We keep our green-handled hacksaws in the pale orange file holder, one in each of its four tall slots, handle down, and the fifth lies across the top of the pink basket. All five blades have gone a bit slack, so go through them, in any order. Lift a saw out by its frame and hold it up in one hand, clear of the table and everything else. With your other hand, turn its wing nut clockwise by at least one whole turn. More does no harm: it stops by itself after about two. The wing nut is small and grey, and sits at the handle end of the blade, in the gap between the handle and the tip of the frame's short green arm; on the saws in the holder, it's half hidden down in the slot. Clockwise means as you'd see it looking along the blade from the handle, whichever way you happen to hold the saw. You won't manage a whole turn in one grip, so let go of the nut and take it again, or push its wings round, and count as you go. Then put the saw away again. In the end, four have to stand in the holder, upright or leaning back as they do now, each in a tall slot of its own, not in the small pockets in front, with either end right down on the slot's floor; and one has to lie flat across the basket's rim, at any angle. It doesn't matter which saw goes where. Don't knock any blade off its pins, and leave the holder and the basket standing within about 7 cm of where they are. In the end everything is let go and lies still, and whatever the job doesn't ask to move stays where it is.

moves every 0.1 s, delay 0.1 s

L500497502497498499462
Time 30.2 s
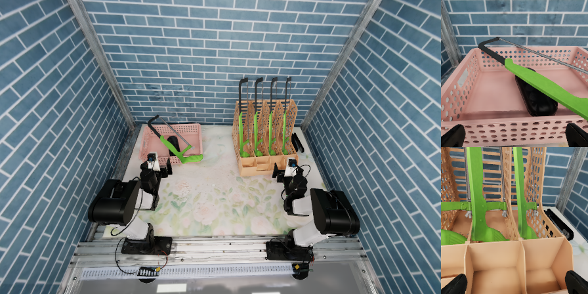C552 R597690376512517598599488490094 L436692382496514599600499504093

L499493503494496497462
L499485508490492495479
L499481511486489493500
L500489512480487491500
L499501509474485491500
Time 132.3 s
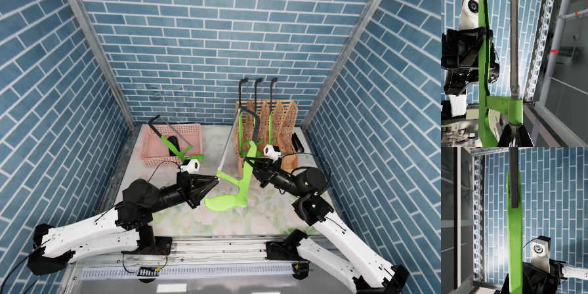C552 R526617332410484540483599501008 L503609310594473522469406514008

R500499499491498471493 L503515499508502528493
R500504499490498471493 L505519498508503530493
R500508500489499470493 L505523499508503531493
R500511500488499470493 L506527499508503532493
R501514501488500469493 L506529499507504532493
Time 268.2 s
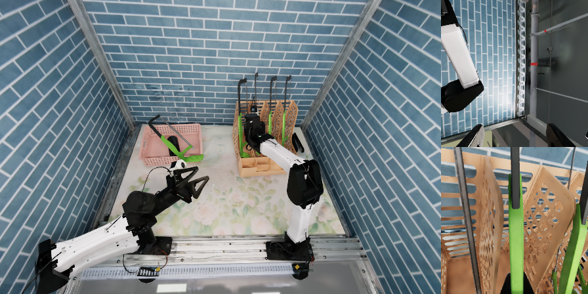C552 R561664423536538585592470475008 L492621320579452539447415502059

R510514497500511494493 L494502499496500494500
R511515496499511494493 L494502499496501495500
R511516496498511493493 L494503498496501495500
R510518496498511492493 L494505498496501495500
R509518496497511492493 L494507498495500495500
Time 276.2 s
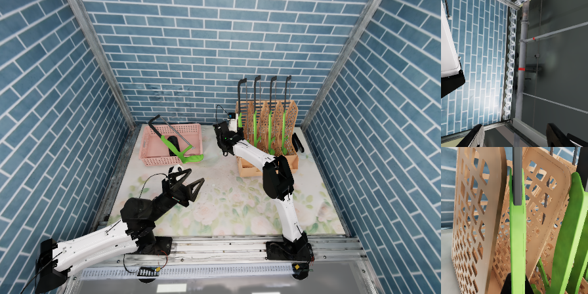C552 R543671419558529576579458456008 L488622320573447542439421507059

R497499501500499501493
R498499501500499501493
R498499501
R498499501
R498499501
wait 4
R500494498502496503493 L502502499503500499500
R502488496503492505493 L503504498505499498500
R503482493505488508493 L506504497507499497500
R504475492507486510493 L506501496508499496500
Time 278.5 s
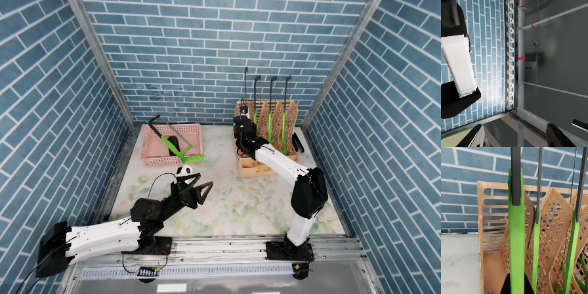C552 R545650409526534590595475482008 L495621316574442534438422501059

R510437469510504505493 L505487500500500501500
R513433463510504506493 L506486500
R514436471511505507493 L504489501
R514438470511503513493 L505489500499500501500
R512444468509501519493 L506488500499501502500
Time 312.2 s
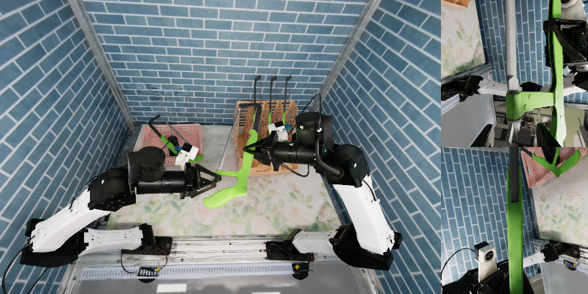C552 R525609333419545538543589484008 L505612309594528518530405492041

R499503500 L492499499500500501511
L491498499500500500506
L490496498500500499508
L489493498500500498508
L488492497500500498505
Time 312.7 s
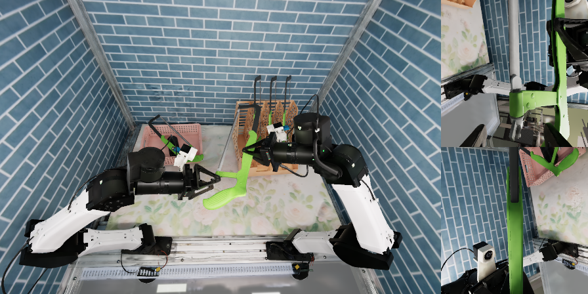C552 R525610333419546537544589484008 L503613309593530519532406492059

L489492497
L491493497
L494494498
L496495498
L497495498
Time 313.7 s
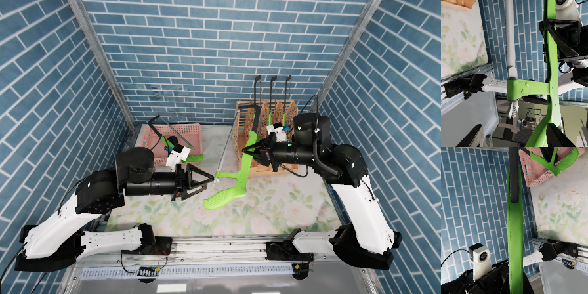C552 R525610333419546537543589484008 L499611308594529519531405492059

L499497499
L500498500
hold
hold
hold
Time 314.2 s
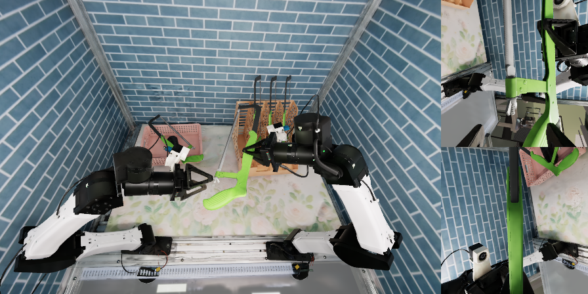C552 R525609333419546537543589484008 L499610307594528518530405491059

hold
hold
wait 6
R504505506502501495493 L497500502
R508510513504501491493 L494498504
R513516523507503484493 L491497505
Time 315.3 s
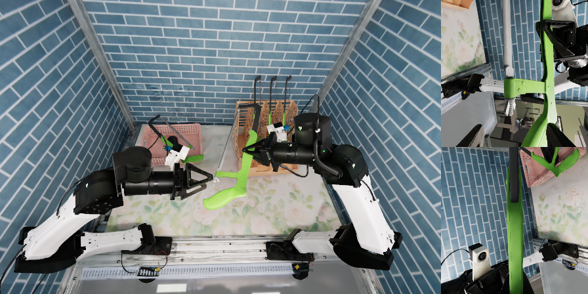C552 R525610333420546538544588486008 L498610309594527520529405492059

R517522531509504478493 L489496503500502502500
R519526537510505474493 L489499499500504503500
R521527538511506471493 L490501497500504503500
R521526538511506470493 L492504494500505504500
R521523539511507470493 L493505494500504504500
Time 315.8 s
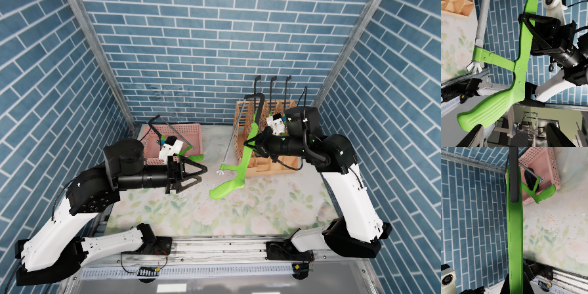C552 R529616347436559549565576494008 L495607312594526521528404493059

R520519534510507474493 L494503494501504503500
R519517529508506477493 L495504494500503503500
R518514524506506480493 L496505494500503503500
R516511522506506482493 L496504495500503502500
R516512529507507479493 L495503495501502502500
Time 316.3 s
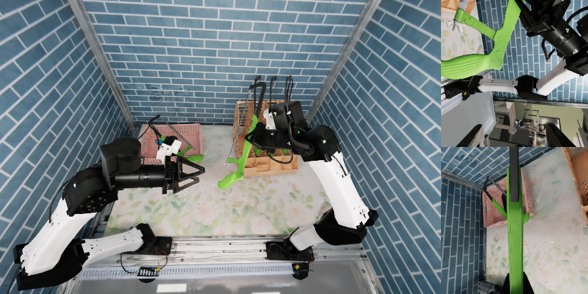C552 R533620358454566560581559498008 L493607311594527520529405493059

R518515535508508475493 L495502495
R519516541510509472493 L495502494501502502500
R520517543511510470493 L494501493
R521514543512510470493 L493501493
R520510543513509471493 L493501493
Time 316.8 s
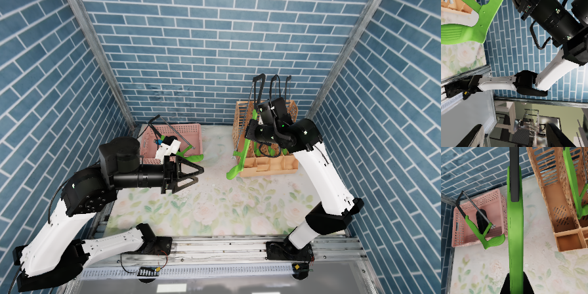C552 R537625371478569569594535496008 L493607311594527520529405493059

R520509543513509470493 L492501494
R521510543513510470493 L493501494
R522513544513511469493 L493501494
R522515544513511468493 L493501493
R523514545513511468493 L492501493
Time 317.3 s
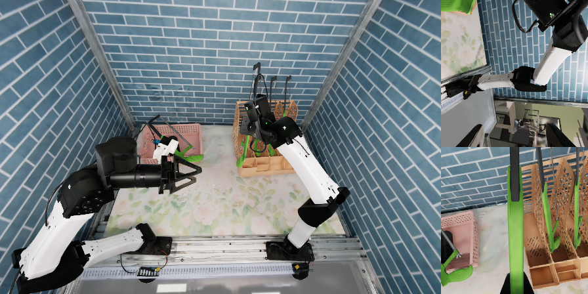C552 R540628384500561579599510493008 L491606311594527520529405493059

R523511547513512468493 L492501493
R521513547512511473493 L492501493
R520516547510511478493 L492501493
R519517541508510482493 L493502494
R516521537506508486493 L493501493500502502500
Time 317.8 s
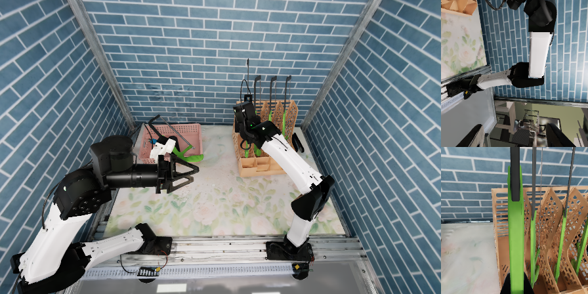C552 R542636402521547586597482487008 L489605311594527521529405493059

R513526533504507490493 L493501493500503502500
R511531532503506492493 L494501493500503502500
R511525525502506494493 L495503494500502502500
R511530521501507494493 L497505494500503502500
R510533518501507494493 L496504495500502502500
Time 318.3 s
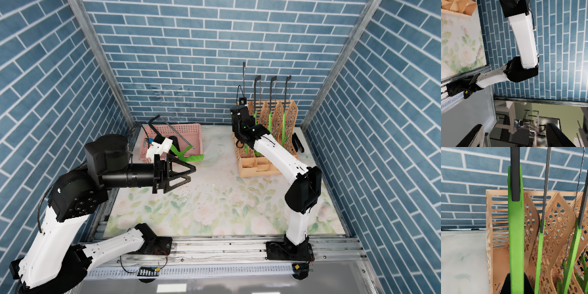C552 R542647412524543587596477485008 L488604310594527521529405492059

R511539519501507494493 L495504496500502502500
R512534515500507494493 L496503495500502502500
R513534513500510493493 L496503494500503502500
R513529510501512492493 L496503494500503502500
R513527509502514491493 L496503495500502502500
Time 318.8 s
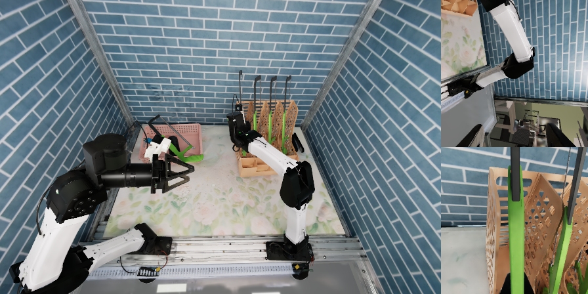C552 R541659417527542587595475483008 L487604310594527521529405492059

R514524506501513491493 L497503495500503502500
R514522503501514491493 L497503494500503502500
R512518500501514491493 L497503495500502502500
R511515499501514491493 L497504495500502502500
R511515499500514491493 L498504495500502502500
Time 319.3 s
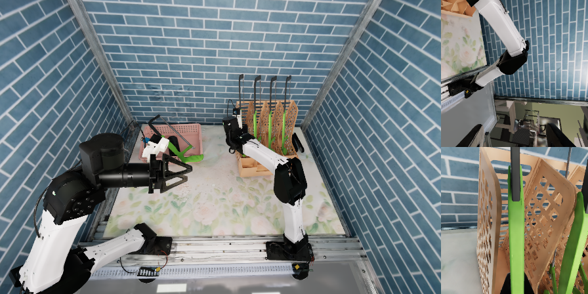C552 R541666420538537585591470472008 L486603310594527521529405492059

R511512499499511492493 L498504496500502502500
R512513499498511491493 L498504495500502502500
R513515498497511491493 L498504495500502502500
R511516499497512490493 L498503495
R510518497497511490493 L499502497
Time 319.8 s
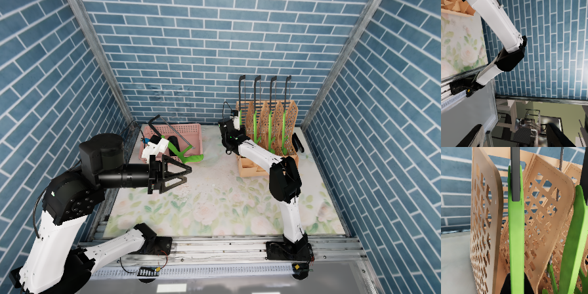C552 R542668421547533582587467464008 L485604309594528520530405492059

R508517496496509492493 L499501498
R507516495496507493493
R505514495495505494493
R505513496495504495493
R505512496495504495521
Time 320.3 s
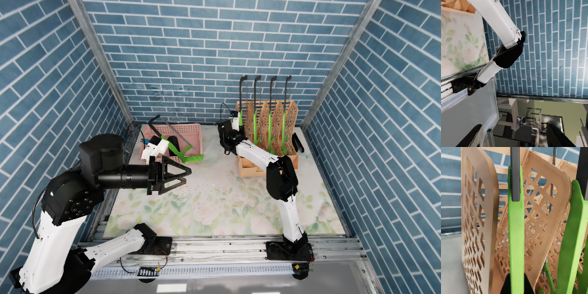C552 R543669421551531580584465459008 L485604309594529519531405491059

R504512496495504495521
R505512495495503494516
R506519494492502493500
R506524494490501493500
R505522495491500494500
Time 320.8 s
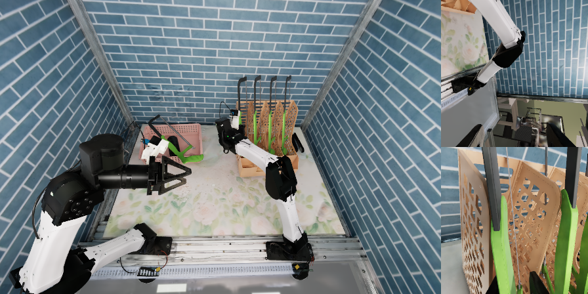C552 R543668421554529579583466456027 L485605309594529519531405491059

R504516496493500495500
R504508497496500497500
R503503499
R502501500
hold
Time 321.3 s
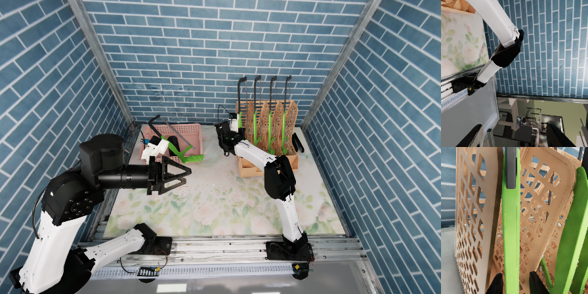C552 R543672419555532577581460458027 L485605309594529519531405491059

hold
hold
R495496492
R488493483
R484489475
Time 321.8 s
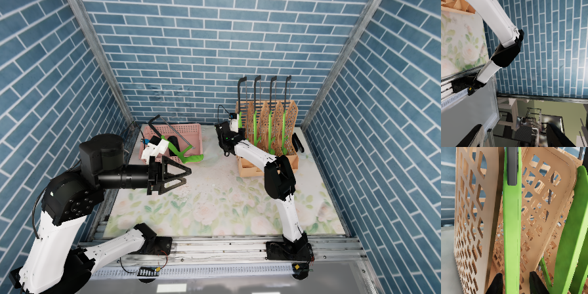C552 R543673419556532577581459458027 L485605309594529519531405491059

R480483471
R482479472503500503500
R489475476504501503500
R495473481505502504500
R497473484505502504500
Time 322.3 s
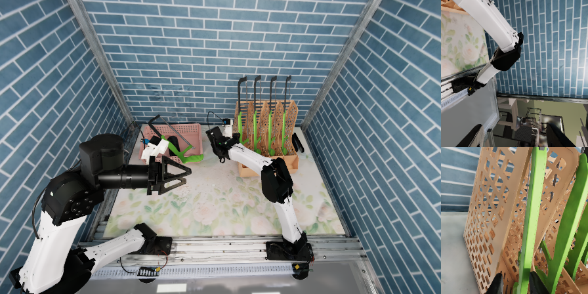C552 R536674410555533577581455461027 L485605309594529519531405491059

R497474486505502504500
R496473487505501504500
R495471488505501504500
R494469489506501505500
R495468489506501505500
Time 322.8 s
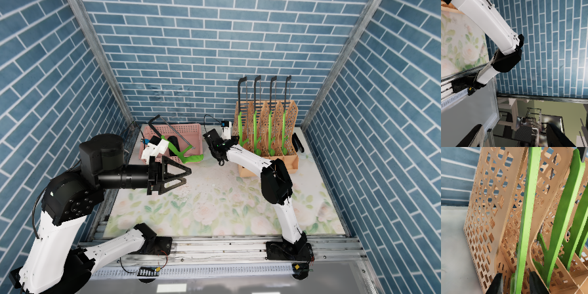C552 R534674406556534576580454461027 L485605309594529519531405491059

R496470490506501505500
R498472492506501505500
R499471494506501505500
R499471496507501505500
R499470497507501505500
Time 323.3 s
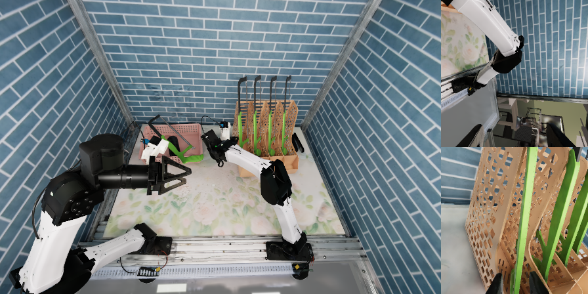C552 R533673405556534575580453461027 L485605309594529519531405491059

R499470497507501505500
R498471497507501505500
R499474497506500505500
R500483498504500503500
R500495500
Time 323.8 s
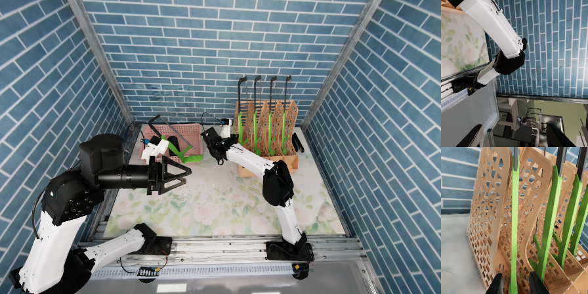C552 R533665404555531577581460458027 L485605309594529519531405491059

R499504501
R499508502
R498508502
R499508502
R499507502
R499507501
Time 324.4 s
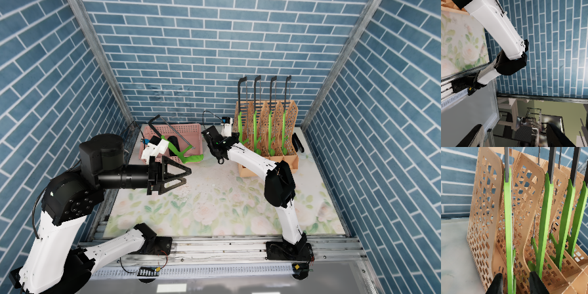C552 R533664404555531577582461458027 L485605309594529519531405491059

R499508501
R499508501
R499507501
R500506500
R500503500
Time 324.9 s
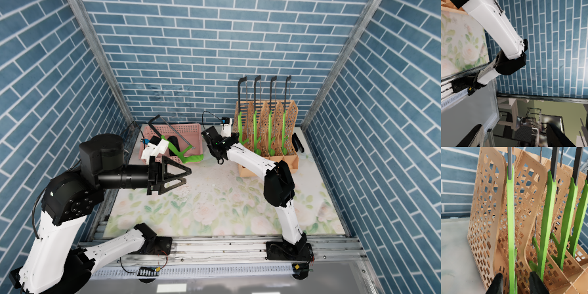C552 R533665404555531577581460458027 L485605309594529519531405491059

hold
hold
hold
hold
hold
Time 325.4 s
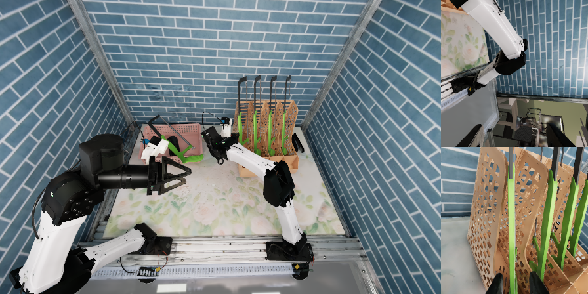C552 R533666404555531577581460458027 L485605309594529519531405491059

hold
hold
hold
hold
hold
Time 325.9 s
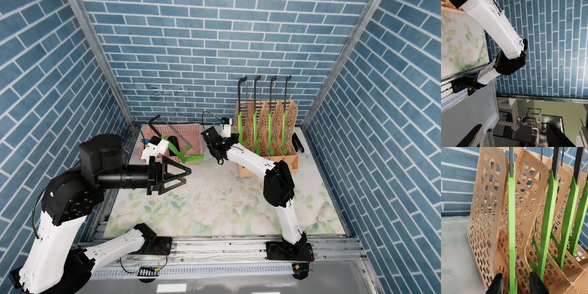C552 R533666404555531577581460458027 L485605309594529519531405491059

hold
hold
hold
hold
hold
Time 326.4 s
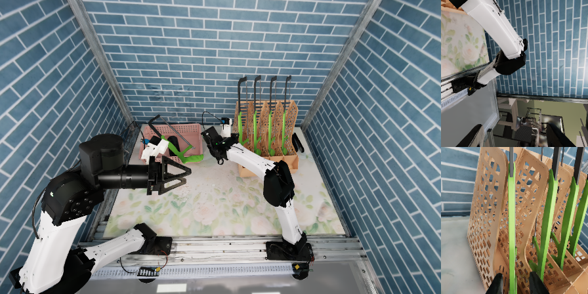C552 R533666404555531577581460458027 L485605309594529519531405491059

done
